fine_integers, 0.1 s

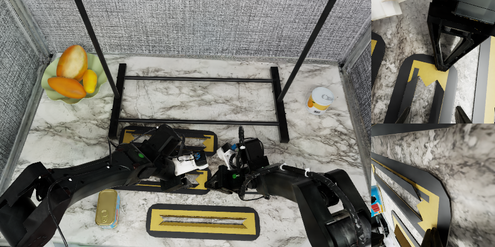R 251 -100 14, 7 73 -68, -1 -68 -74, 0. L 258 -33 56, 6 -58 -81, -98 -17 5, 45. Camera -42 -30 893, 50 0 -87, 1 -100 0
25149,-10035,1364,-23144,469,-814,0,25836,-3336,5551,20359,-16844,6110,4450

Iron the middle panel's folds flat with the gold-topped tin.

23829,-11268,-1005,-24202,1086,-202,0,24700,129,7811,22978,-14314,6279,4481
